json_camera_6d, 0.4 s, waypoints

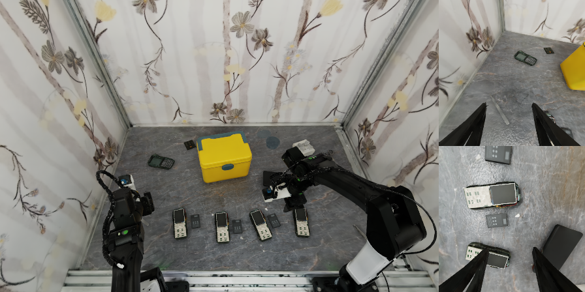R 241 210 871, -23 64 73, -21 -77 61, 68. L -291 181 814, -21 -23 95, 96 -22 16, 70. Camera 904, -2 -63 -78
{"right": {"position": [0.241, 0.210, 0.871], "rotation": [-0.951, 0.012, -0.308, -0.207, -0.765, 0.609], "gripper": 0.068}, "left": {"position": [-0.291, 0.181, 0.814], "rotation": [-0.176, -0.946, -0.273, 0.961, -0.225, 0.160], "gripper": 0.070}}

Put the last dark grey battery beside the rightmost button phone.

{"right": {"position": [0.331, 0.115, 0.948], "rotation": [-0.968, -0.234, -0.095, 0.123, -0.766, 0.631], "gripper": 0.068}, "left": {"position": [-0.291, 0.181, 0.814], "rotation": [-0.176, -0.946, -0.272, 0.961, -0.225, 0.159], "gripper": 0.070}}
